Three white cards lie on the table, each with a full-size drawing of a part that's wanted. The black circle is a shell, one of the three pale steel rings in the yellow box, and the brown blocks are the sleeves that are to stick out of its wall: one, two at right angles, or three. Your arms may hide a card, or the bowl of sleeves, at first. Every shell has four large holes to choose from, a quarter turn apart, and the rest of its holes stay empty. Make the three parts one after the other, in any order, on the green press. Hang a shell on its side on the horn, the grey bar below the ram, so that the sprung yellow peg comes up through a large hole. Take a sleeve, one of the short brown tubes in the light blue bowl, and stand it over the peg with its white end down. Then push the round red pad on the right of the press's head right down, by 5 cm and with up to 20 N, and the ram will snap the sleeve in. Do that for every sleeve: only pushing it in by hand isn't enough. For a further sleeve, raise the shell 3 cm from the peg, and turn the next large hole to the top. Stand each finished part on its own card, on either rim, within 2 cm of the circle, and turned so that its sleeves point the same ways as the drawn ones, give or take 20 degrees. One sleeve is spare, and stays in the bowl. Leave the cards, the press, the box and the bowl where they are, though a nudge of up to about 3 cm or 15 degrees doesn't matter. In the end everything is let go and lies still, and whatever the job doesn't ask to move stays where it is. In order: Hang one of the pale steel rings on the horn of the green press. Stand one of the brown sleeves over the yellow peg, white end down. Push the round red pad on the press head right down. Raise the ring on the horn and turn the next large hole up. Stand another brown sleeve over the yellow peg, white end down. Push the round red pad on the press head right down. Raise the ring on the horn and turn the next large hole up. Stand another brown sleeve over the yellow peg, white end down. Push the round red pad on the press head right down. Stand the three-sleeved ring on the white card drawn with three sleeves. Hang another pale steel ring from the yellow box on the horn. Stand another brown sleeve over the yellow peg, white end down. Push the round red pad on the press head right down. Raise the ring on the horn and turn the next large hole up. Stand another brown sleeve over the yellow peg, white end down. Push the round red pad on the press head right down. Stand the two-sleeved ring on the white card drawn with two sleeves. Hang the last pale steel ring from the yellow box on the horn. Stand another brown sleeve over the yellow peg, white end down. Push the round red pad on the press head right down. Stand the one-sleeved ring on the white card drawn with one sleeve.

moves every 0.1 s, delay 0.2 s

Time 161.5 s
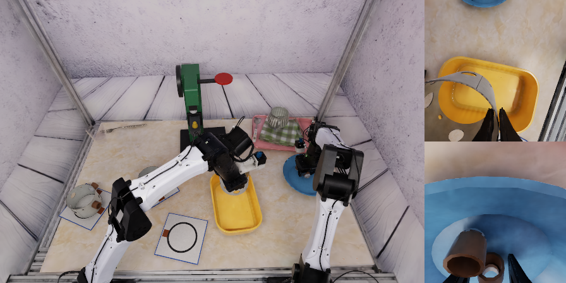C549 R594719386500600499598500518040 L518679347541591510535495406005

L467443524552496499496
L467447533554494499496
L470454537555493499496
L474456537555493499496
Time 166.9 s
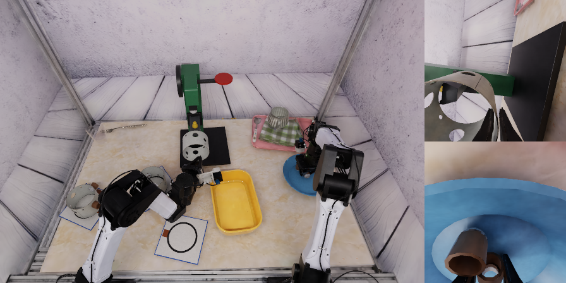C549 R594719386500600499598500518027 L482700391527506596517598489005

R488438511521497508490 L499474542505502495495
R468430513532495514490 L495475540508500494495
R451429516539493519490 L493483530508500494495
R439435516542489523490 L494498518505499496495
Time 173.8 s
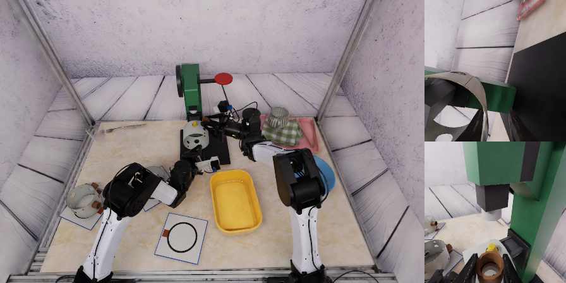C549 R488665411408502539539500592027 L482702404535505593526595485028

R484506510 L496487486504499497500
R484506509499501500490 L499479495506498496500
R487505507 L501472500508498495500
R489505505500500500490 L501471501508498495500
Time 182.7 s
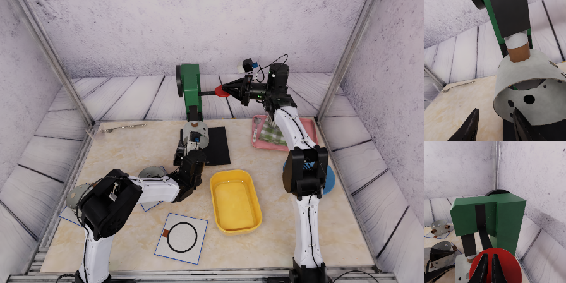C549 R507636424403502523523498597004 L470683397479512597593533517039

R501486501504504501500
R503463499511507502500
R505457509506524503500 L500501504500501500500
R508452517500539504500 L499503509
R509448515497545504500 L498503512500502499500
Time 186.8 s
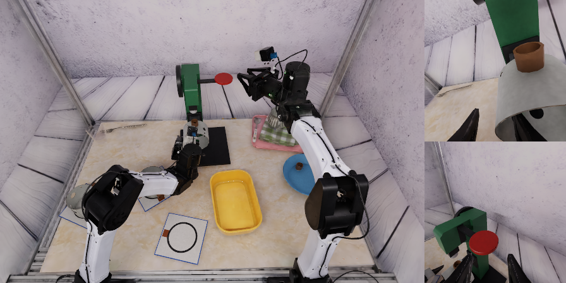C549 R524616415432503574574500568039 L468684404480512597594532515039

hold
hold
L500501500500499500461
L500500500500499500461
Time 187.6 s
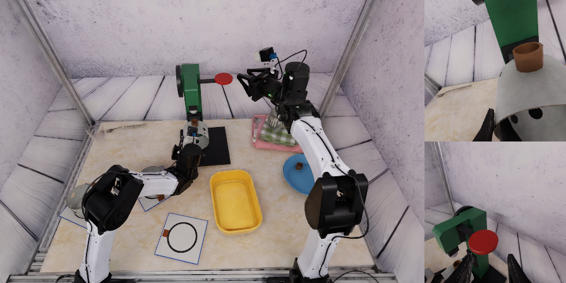C549 R524616415432503574574500568039 L468684404481512597594532515004

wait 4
L497478498503500498497
L496455495506501496497
L496445495507501496497
L496437495508502495497
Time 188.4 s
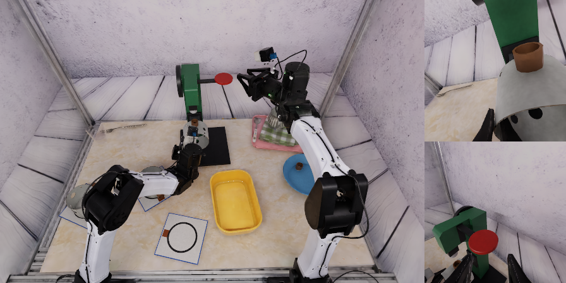C549 R524616415432503574574500568039 L468684404480512597593532515004

L496438495509501494497
L497443496509501494497
L498452498509501494497
L499457499509501494497
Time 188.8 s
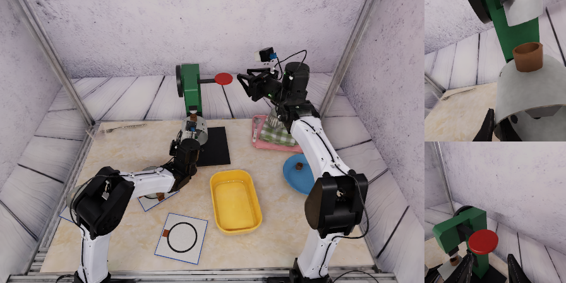C549 R524617415432503574574500568039 L467676403481512597593533514004

L499459499509501493497
L499459499510501493497
L499458500510501492497
L499457500511501492497
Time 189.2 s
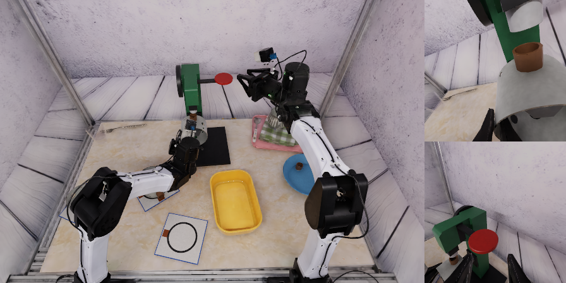C549 R524617415432504574574500568039 L467675403481513597593534514004

L501481501505501496497
L502512503499501500497
L503518504
L503516503
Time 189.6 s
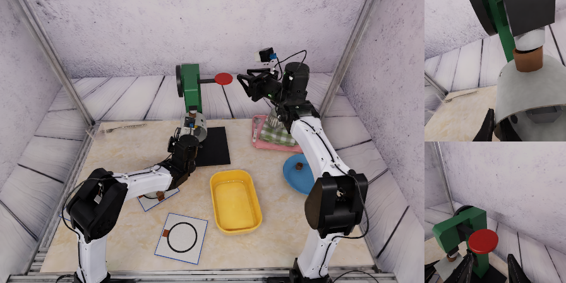C549 R524617415432504574574500568039 L467671402481511598594532515004

L503516503
L503516504
L503516504
L503516503
L502515503
L502511502
L501506501
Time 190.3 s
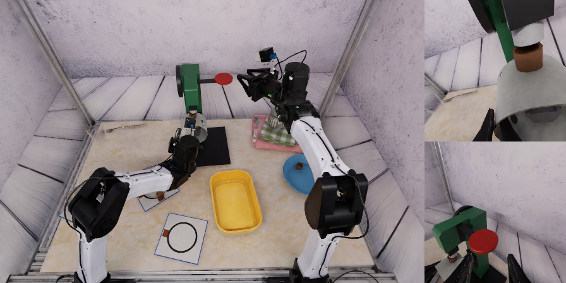C549 R524617415432503574574500568039 L467673403481511598593532515004

L500502500
hold
hold
L499502500
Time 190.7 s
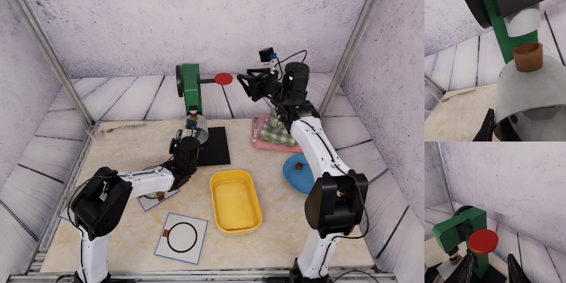C549 R524617415432503574574500568039 L468675403482512598594532514004

L499502500
L499502500
hold
L499502500
L499502500
L499502500
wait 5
L500490485503498498497
L500479470507496495497
L503483455506497494497
L508479447506498492497
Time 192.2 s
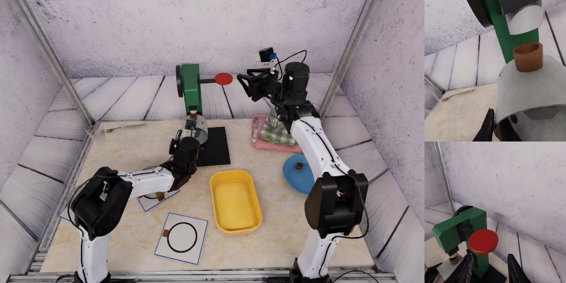C549 R524617415432503574574500568039 L467676402481512597594532514004

L511486441499504486497
L510498438491509482497
L502508433483510478497
L497514431477510476497
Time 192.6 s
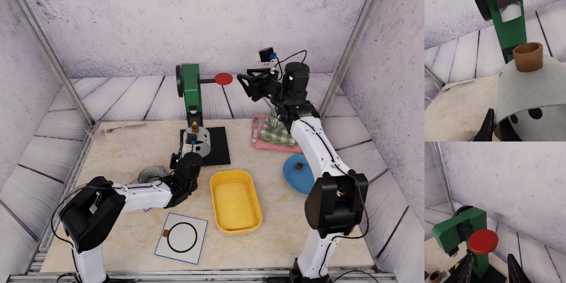C549 R524617415432503574574500568039 L471677386485515598596527511004

L495517432472507475497
L494520434469505475497
L495518436466501475497
L494516436463498474497
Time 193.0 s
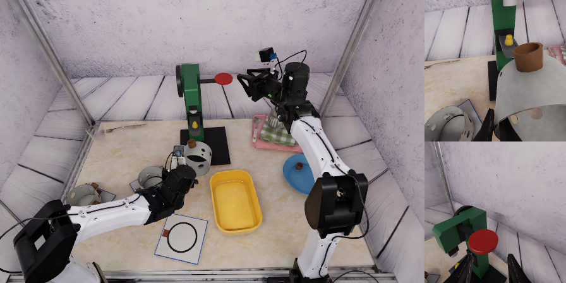C549 R524617415432503574574500568039 L470676366501535594600503497004

L493515434459493475497
L492510432457488474497
L490514431453482477497
L487520429449477481497
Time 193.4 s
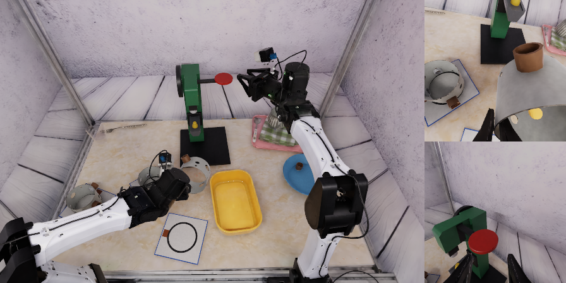C549 R524617415432503574574500568039 L469678350512563577597476504004

L486522429448472486497
L485521428447469490497
L483522429448465495497
L482520428449463498497
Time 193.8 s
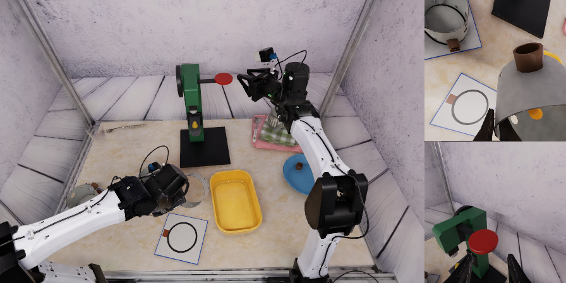C549 R524617415432503574574500568039 L469680335517587546586464537004

L485524433453464501497
L489527439456465503497
L488528454467473506497
L485530464475481509497
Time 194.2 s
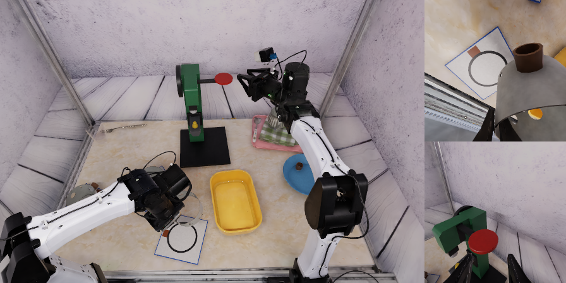C549 R524617415432503574574500568039 L468687321513599509565485575004

L486526473484489508497
L490520480490495505497
L491511484493498504497
L490505485494500504497
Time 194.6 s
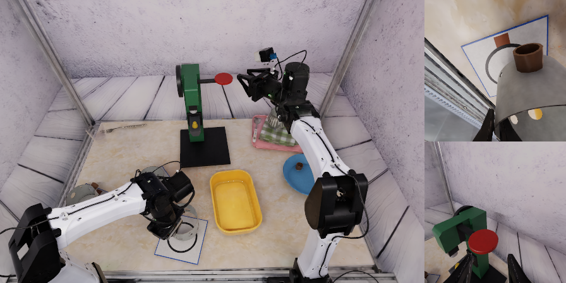C549 R524617415432503574574500568039 L467696315510599492549502587004

L488502484493501505497
L486503482493502506497
L485503481492502506497
L485503481492502507497
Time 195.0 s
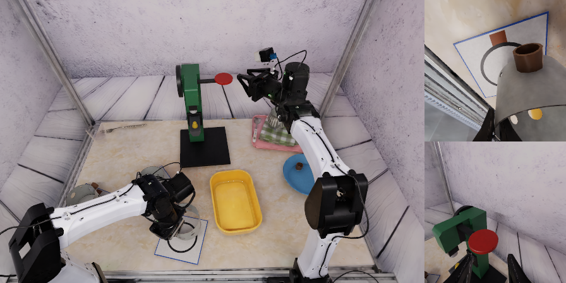C549 R524617415432503574574500568039 L469697316512599494547500588004

L486501482493502506497
L487500484494501506497
L489500487495501505497
L492500491496501503497
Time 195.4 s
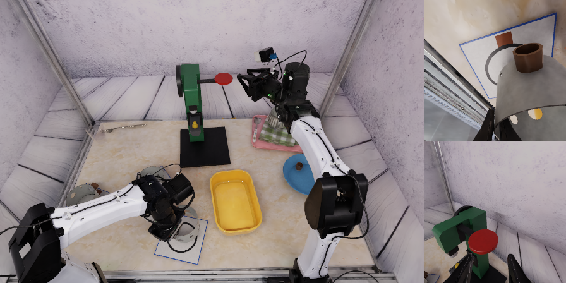C549 R524617415432503574574500568039 L467698315510599491547503588004

L495499495
L498499497
hold
hold
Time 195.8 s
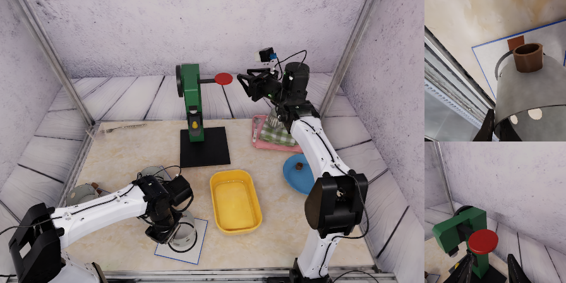C549 R524617415432503574574500568039 L465698312507599487547508588004

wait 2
L505508503503501497497
L510517505505503494497
L508522504504502494497
L507519505503501495497
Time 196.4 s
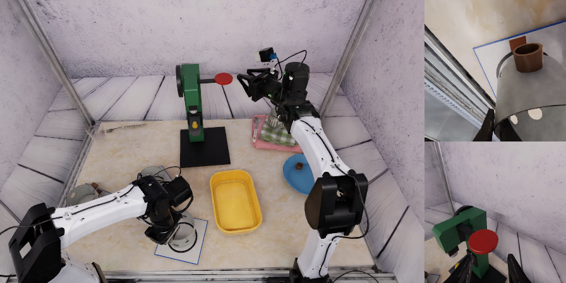C549 R524617415432503574574500568039 L464699312506599487548509587004

L505514504502500497497
L503511502501500499497
L502507502
L502505503
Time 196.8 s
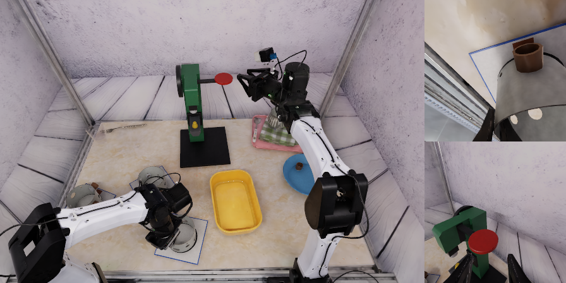C549 R524617415432503574574500568039 L464705311508599487549508587004

L503504503
L503504503
L503504502
L502504502
L502504502500500500527
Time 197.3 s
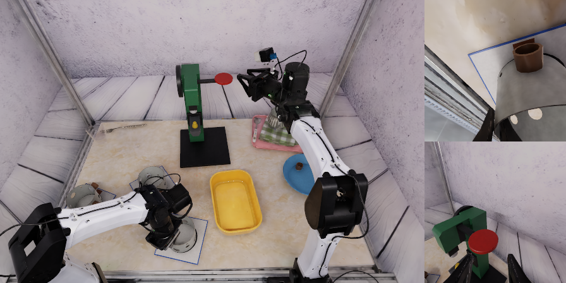C549 R524617415432503574574500568039 L464706311508599487549507587004

L501504502500500500527
L500503501500500500518
L499502499
L498501498
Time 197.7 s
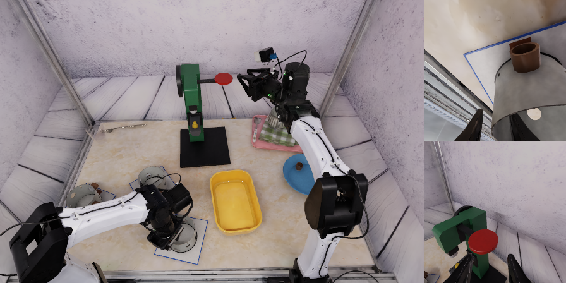C549 R524617415432503574574500568039 L465706311509599488550506587029

L498501498
L498500499
L499500499
L495485496499500502500
L492470493498501503500
L492455494
